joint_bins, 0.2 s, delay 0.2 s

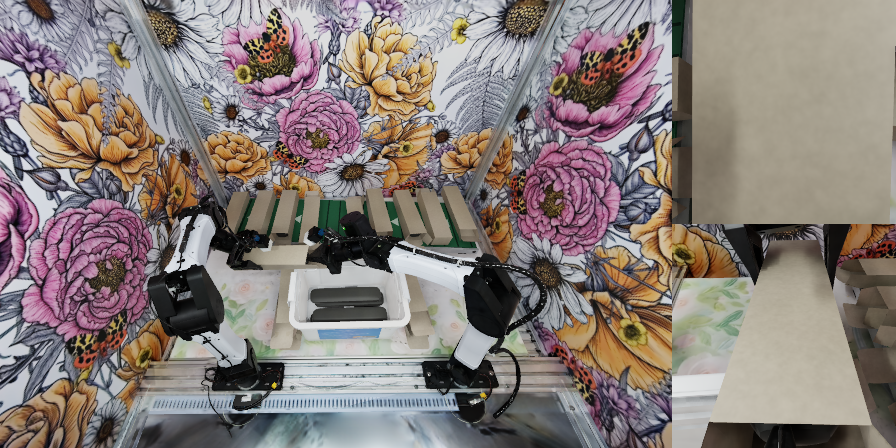R joints 47 98 73 -6 -32 -20, 263 119 217, 11 90 -43, 99 -9 5, 0. L joints 16 93 84 -83 36 114, 293 283 185, 11 -57 -81, -98 9 -20, 69. Camera -176 30 853, 67 2 -74, 0 -100 -3

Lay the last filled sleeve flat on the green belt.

130 132 130 129 131 129 0 127 127 127 129 128 127 168
